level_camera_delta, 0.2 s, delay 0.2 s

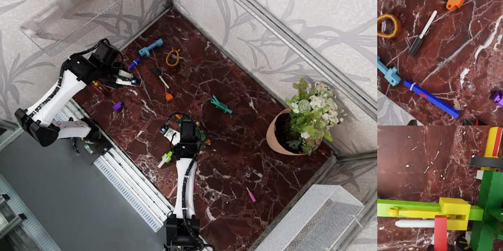R -21 1042 157, -9 96 28, 59 -17 79, 9. L -256 951 407, 33 91 23, -28 33 -90, 36. Camera 1166, 0 98 21, 100 0 0

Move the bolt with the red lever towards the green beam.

R431521522503457500491 L500500500500500500501
